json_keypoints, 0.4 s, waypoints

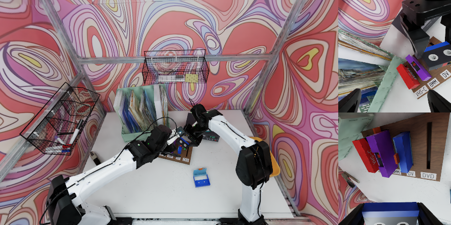R 363 -54 159, 1 54 -84, -45 -75 -48, 65. L 334 39 243, 78 -24 -59, -61 -51 -60, 89. Camera -89 3 843, 70 3 -71, 1 -100 -3
{"right": {"points": [361.5, -118.8, 259.8, 382.2, -22.3, 179.2, 343.9, -86.6, 137.8]}, "left": {"points": [240.9, 67.6, 313.7, 300.7, 11.4, 210.6, 367.2, 66.9, 276.2]}}

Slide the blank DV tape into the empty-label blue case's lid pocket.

{"right": {"points": [401.9, -84.2, 279.9, 421.2, 16.1, 213.1, 394.1, -6.4, 186.2]}, "left": {"points": [241.7, 67.1, 311.6, 301.7, 12.3, 207.8, 368.2, 68.2, 274.3]}}
